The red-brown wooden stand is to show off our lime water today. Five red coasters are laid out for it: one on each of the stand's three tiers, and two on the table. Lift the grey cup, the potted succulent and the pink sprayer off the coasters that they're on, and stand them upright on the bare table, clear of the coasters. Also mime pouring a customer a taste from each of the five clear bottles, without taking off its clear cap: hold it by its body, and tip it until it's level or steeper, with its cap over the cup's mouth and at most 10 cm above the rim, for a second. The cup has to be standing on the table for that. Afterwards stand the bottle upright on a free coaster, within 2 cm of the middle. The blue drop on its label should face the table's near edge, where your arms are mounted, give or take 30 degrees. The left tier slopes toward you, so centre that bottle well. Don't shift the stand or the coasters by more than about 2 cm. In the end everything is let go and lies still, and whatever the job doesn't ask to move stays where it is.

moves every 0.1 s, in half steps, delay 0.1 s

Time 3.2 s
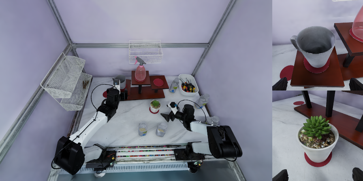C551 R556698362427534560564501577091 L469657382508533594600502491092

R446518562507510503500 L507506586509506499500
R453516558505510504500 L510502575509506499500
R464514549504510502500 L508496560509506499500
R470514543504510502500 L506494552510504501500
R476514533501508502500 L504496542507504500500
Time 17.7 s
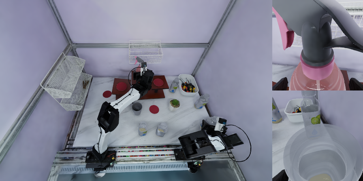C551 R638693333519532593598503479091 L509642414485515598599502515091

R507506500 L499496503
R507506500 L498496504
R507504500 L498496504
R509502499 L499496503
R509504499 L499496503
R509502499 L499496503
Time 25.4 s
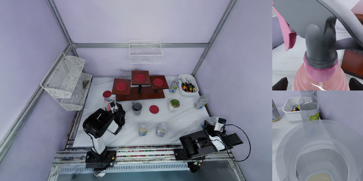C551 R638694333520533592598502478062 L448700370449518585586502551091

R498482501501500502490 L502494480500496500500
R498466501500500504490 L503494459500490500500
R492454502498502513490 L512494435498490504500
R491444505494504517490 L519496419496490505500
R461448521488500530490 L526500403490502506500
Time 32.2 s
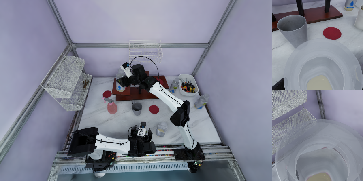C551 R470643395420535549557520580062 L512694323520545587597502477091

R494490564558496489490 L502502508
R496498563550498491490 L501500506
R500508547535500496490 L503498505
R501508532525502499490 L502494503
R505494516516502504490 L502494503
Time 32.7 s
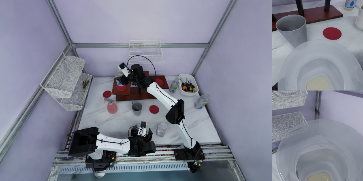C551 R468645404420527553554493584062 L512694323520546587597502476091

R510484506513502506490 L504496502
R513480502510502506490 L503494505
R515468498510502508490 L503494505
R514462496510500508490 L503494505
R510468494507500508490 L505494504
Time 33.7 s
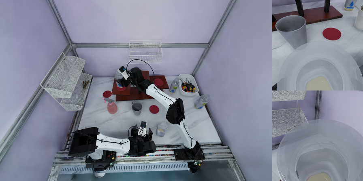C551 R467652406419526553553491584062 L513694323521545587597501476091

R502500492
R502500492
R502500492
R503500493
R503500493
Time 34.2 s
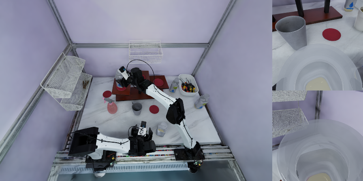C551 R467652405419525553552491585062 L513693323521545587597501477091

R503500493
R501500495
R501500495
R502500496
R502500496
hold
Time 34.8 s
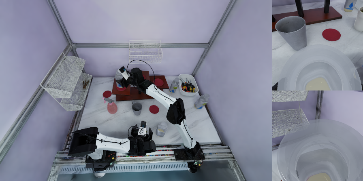C551 R467652405418525552552491585062 L513693323521545587597500477091

hold
hold
hold
hold
R501498502500502500531 L499502498501500502460
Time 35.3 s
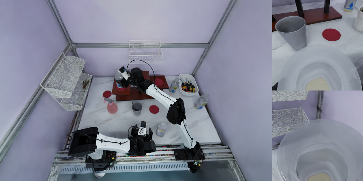C551 R467652405418526552551492585062 L513693323521545587597500477091

R501498502500502500531 L499502498501500502460
R501498502500502500526 L499502498501500502460
R500492504 L500502500501500502460
R500490504 L500502500500500500460
R500490504 L500502500500500500460
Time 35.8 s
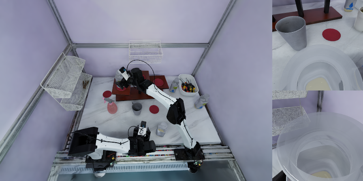C551 R467653404419528551551493586091 L513693323521545587597500477062

R499490503
R506482499505500504500 L500474500
R515472494508500505500 L500448500499498498490
R526472485508498505500 L508432505491498485490
R533472478505498504500 L520420509483498468490
R544478476505498504500 L525430527472494445490
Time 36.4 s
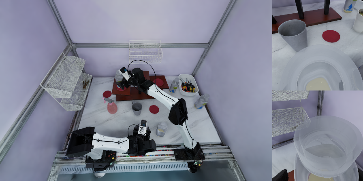C551 R469651402418527551551492585091 L513688324522546586597498476061

R551484477504496502500 L529440541462494432490
R577496480500498500500 L529450553457492423490
R596502485499500498500 L536448553454496415490
R624510494499506498500 L540444551457498412490
R637512500499508498500 L541442550457500409490
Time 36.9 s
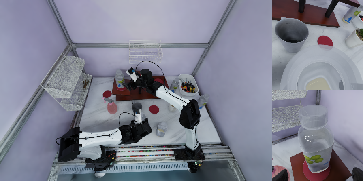C551 R485649397420529553553494584091 L512682334531556577591460492061

R645518505500510500500 L545444548460502410490
R644522507500512500500 L546448547458504411490
R641532507500512500500 L548450541459506412490
R639538506500512500500 L550450538459508412490
R639544506499512503500 L554448533459512412490
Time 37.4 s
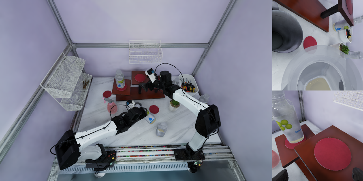C551 R518653398428531562565497576091 L513678346552556565563424515061

R639546506499514503500 L555448530459514412490
R638550509501516502500 L551444528459516415490
R634550511502516503500 L548438525462518416490
R634558513502518503500 L542440524467516424490
R635566515501518502500 L535442523472516433490
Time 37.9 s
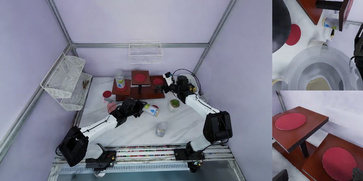C551 R550662401440532573577501563091 L517676355573545552525412540061

R636572514500520500500 L528454516480512451490
R637576516500520500500 L519464512489510467490
R635580515502522499500 L514474503497508479490
R632590514500522500500 L510482501500506488490
R614596511498520497500 L508494498500506493490
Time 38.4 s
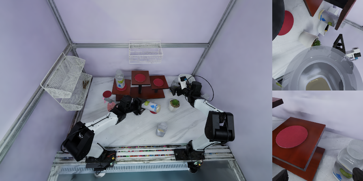C551 R582674403456532584589503545091 L519674358581537545509416553061

R597592507496518498500 L506504494498504497490
R565566503498510497500 L504504495500504496490
R542548500500506496500 L505498497500504496490
R521526499 L509490499501504495490
R506516499502498496500 L510484501503504493490
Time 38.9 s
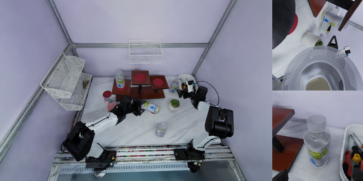C551 R600683404468533589594503533091 L518677357581539544511417554061

R502520496 L510484501503504493490
R501520497 L508484502503504493490
R500524496 L508484502503504493490
R501526495 L508484502505504492490
R501526495 L507482503505504492490
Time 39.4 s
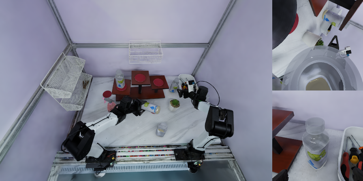C551 R600682405469531590595502532091 L519677357581539543511417555061

R501526495 L505484504504502495490
R500524496 L502490503
R499520498 L500494504
R497516499 L500494504
R497510499 L500494504
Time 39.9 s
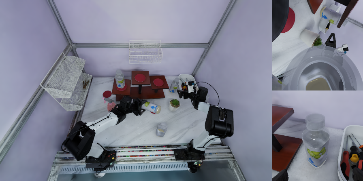C551 R600684404468532589594501533091 L519676357583537543509416554061

R500504500 L502494503
L501496502
hold
hold
hold
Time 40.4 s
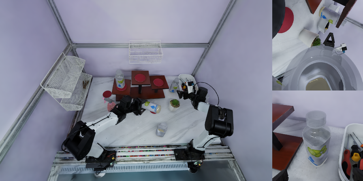C551 R600685404468533589594501534091 L519675357583536543509416553061

hold
R497494523503502501500 L481500500507500512490
R496490544504504500500 L463498501513502522490
R479498571504504500500 L425488515525500538490
R466500588505506501500 L395472523539498549490
R461504586505506501500 L374456531545496557490
R468508575504506502500 L367456530549498562490
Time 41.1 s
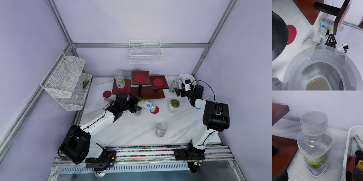C551 R597689413467533588594501535091 L508671362576542550521412543061

R481502562503506501500 L364460530544498567490
R487496557504506502500 L365464527544498569490
R489492548504506502500 L366464526540500571490
R490494541504506502500 L368462528539500572490
R485494534 L367460530535500575490
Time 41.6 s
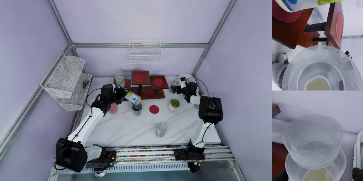C551 R593693423467533588594502534091 L481659373556548568550415518061

R486492532 L369462534533500576490
R492490526 L368462541533500576490
R494488522 L369466550533500578490
R496486516503504501500 L370470559532498581490
R497486511 L372466567535498582490
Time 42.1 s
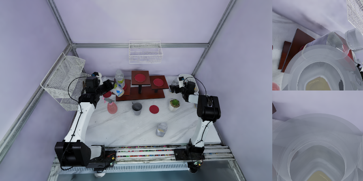C551 R591695426467534588594502534091 L453647384532547582580440503061

R498486508503502501500 L382490575530498582490
R499490505 L390508584528500581490
R499490505 L419548590521504574490
R496488505 L440572591517506567490
R496488505 L473598588514514555490
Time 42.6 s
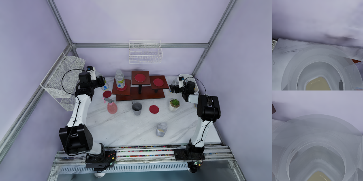C551 R591695426467533588594502534091 L432651400511545589598479498061

R496488505 L494624583509518543490
R499488505 L505634567506522529490
R499490505 L508628553504522519490
R499490505 L506600534506520510490
R499490505 L504578523507516508490
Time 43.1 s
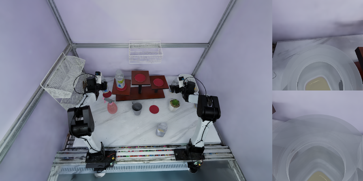C551 R591695426468533589594502534091 L430678413512548587599497488061

R500490504 L501560509508510505490
R501492502 L498556501505504504490
R501496502 L501550495
L504546495
L504536495501502502490
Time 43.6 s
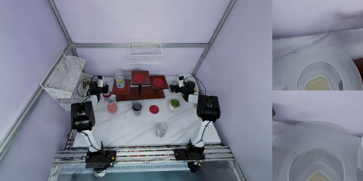C551 R591694427468533589594502533091 L430690416515546587599499484061

L504530495
L504520495
L504516495499502498490
L504518495
L504518495
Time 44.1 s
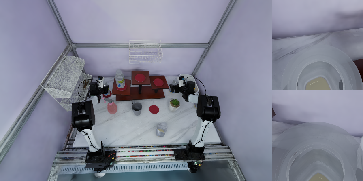C551 R591694427468533589594502533091 L430691416515545588599499484061

L503520493
L503518493
L503516493
L503516493
L503516493
L503516493
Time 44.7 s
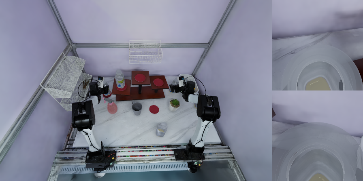C551 R591694427468533589594502533091 L430691416515545588599499483061

L501512495
L501506497
L501504497
L501504497
L501504497
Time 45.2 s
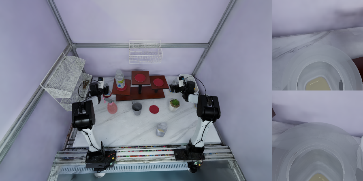C551 R591694427468533589594502533091 L431692416516545588599499483061

L501504497
L501504497
L501504497
L501504497
L499504498
L501504497
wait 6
R499498498499498498460 L499502498498500501523
R499498498499498498460 L499504498498500501523
R499500498499498498460 L499502498498500501520
R499500498500498500460
R499500498500498500460 L498492504
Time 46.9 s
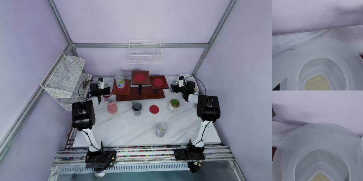C551 R591694427468533589594502533066 L431694415516547587599498483083

R497500499500498500460 L499492505
R495466496 L498464497
R496430493 L497438488
R498416473489498502490 L496416481501498502500
R500404458482498501490 L495392480504496502500
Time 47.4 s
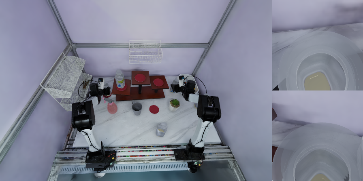C551 R591691426468535588594503534066 L431693413516549585599497483083

R500406426468500505490 L499396470502490503500
R501420400455500506490 L502416457497484502500
R497430381446502511490 L513432436489480502500
R492434372443504513490 L524440423484480500500
R467444371441504521490 L551440402483480499500
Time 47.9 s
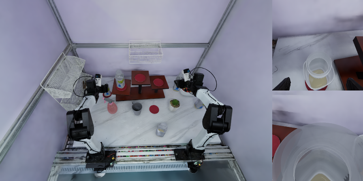C551 R590668413466547582594509533066 L431676406510550586599499489083

R447452368437506528490 L565440387480480498500
R414472375435504536490 L581442377482482497500
R387484381434502542490 L582444376485482498500
R370512391431500544490 L582450376489482497500
R368528399428500543490 L578452377489482497500
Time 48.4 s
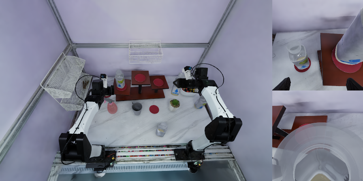C551 R576655393457563565590532528066 L449659386508554584600498492083

R369546406426502540490 L574454379492484495500
R368554411425502538490 L570448384495486496500
R368558416424502533490 L570442386501488495500
R369564420421502531490 L567440390506488494500
R369560420421500528490 L569452394506490494500
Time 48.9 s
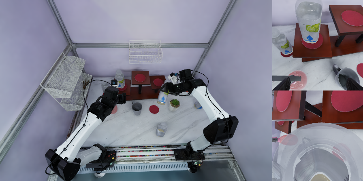C551 R548661376440572535579559514066 L472650362513556582599495488083

R366552419423500527490 L569462401506490494500
R364542420425498526490 L577478410507490496500
R363536423427496525490 L583490416508490498500
R363536426427494522490 L592508420510490501500
R363534430429494521490 L596516422512490500500
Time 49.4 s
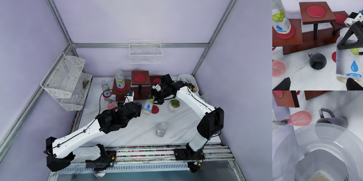C551 R520670359429570500570571491066 L497646340522554581597494478083

R377530438437492519490 L596526422515490498500
R391530446442492516490 L596532422516490495500
R425524463457494509490 L592546420516490493500
R449522477470498504490 L590556421517490490500
R475516489482500501490 L585566419519490489500
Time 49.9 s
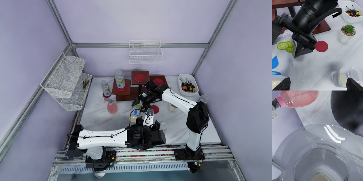C551 R498677348425561475566570473066 L522659320525553581596499472083

R489514497488502500490 L585572419518492487500
R498516501491502496490 L575568427518494487500
R501520502492502495490 L566560435516496488500
R501522502492502495490 L546538456514496489500
R500522500492502495490 L531520470512498493500
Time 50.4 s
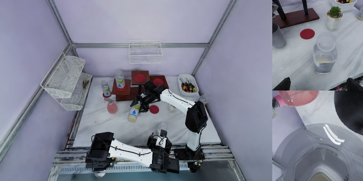C551 R497677347424560474565570471066 L538680303525549583595502470083

R500522500492502495490 L513500490510498494500
R500522500492502495490 L504490500510498497500
R502522499491502493490 L501486502510498497500
R503522501491502493490 L499486503511498498500
R503520501492502495490 L499486503511498498500
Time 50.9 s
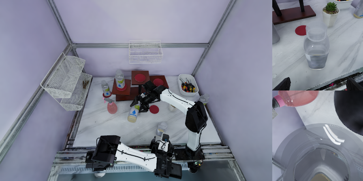C551 R497678347424560474566570471066 L541683300527549583595499470083

R502514499495500496490 L498486504510498501500
R502508496 L498486504510498501500
R502504496 L498486504510498501500
L498488504510498501500
L497492502508500502500
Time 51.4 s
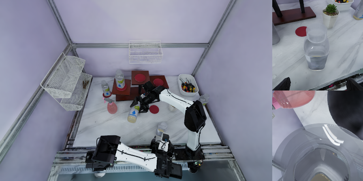C551 R497680347425561472567568469066 L541682300526547584596499471083

L497496499
hold
hold
hold
hold
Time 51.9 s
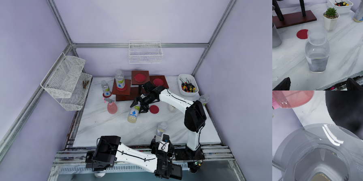C551 R497680347426561472567567469066 L541681300526544586596500471083

hold
R508486509514500496490 L509516515498498501509
R514474520529500494490 L518530531498498501509
R522444541550502494490 L527544554496498500505
R527414556566502493490 L530554573
R530386573580502497490 L523554575
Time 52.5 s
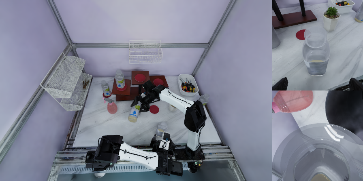C551 R498679350429567479570567476066 L543684305524544586596501472091

R532370586587502497490 L523550563494504501500
R535376593589502496490 L523540547493506500500
R533388599586504493490 L523532538495506499500
R531396603585504491490 L517530532495506499500
R527394607585504491490 L512530528495504499500
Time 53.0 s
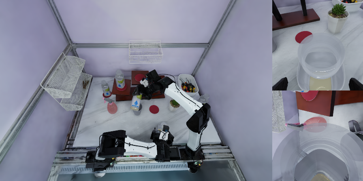C551 R501660367430570513572569510066 L544691317522545587597503474091

R524388611587504490490 L512528523495504499500
R521388618589506489490 L510526520495504499500
R521390618590506486490 L507522516495504499500
R523386617590508486490 L505518513495502499500
R524384618591508485490 L505512509495502499500
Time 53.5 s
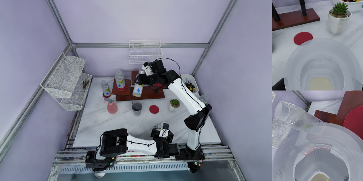C551 R505641386434560545575551541066 L545694321522544587597503474091

R525382620593510484490 L505508504
R523396624589512482490 L507500503495502496500
R522410627585512479490 L507494500497502495500
R518438617575512481490 L507496500497502495500
R516458605564512483490 L507496503497502495500
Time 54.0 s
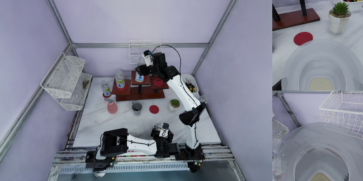C551 R507627407441541570580518557066 L545694322522544587597503474091

R515464575549510489490 L507496503497500495500
R513466553541510494490 L507496503497500495500
R514460527532508502490 L507496503497502495500
R515452510526508508490 L507496503497500495500
R519440500523506512490 L507496500497502495500
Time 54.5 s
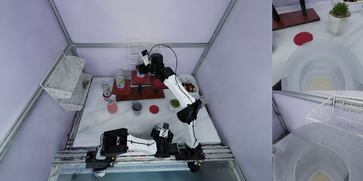C551 R508632418446534577582500558066 L546694322522544587597503474091

R522422494525506515490 L505496501
R523418491525506515490 L505496501
R520428495524506513490 L504496502
R518438499521506511490
R513446499518504510490 L500496500
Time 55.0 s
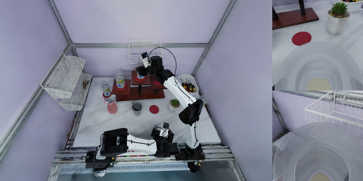C551 R508635417446533577582499558066 L546694322523545586596501474091

R509454499515504510490 L500496500
R505468497511502510490 L498496501
R500482496505500509490 L497496499
R492498495501498506490 L497496499
R493498497 L497496499
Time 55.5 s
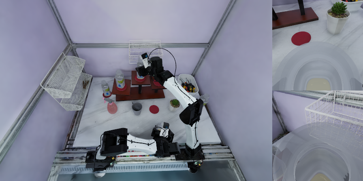C551 R508635417446532578582499558066 L547694322523545586596501473091

R496496498 L497496499
L497496499
hold
R498498497
R498498497
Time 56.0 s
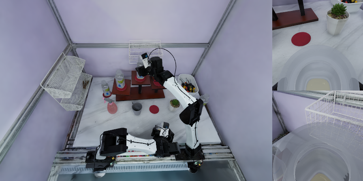C551 R508635417445531578582499558066 L547693322524545586596500473091

R499498498 L497504499
L498504501
L498504501
L497504499
L498504501
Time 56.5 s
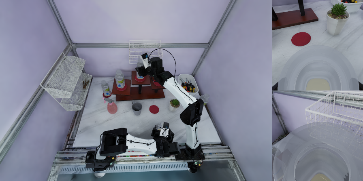C551 R508635417445530578582500558066 L547693322524545586596500473091

hold
hold
hold
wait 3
R500498500500500500527 L500500500500500500460
R500498500500500500527 L500500500500500500460
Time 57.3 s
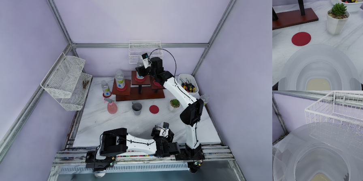C551 R508635418445530578582501558067 L546693322524545586596501473081

R500498500500500500523 L500502500500500500460
L500502500500500500460
R503496501 L500500500500500500460
R503496501 L500502500500500500460
R503496501
